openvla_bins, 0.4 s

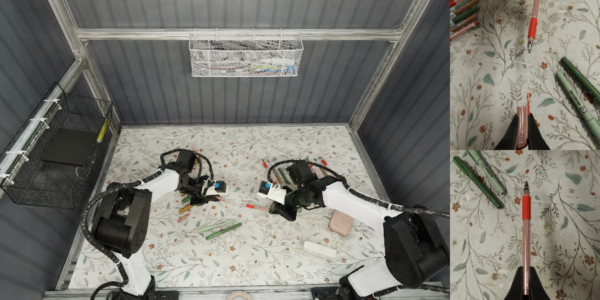R 166 210 872, -52 46 72, 32 -68 66, 8. L -31 175 912, 70 43 58, -14 87 -47, 12. Camera 877, -1 -64 -77

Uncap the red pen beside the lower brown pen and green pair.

125 104 151 138 151 160 0 101 147 118 117 112 96 0
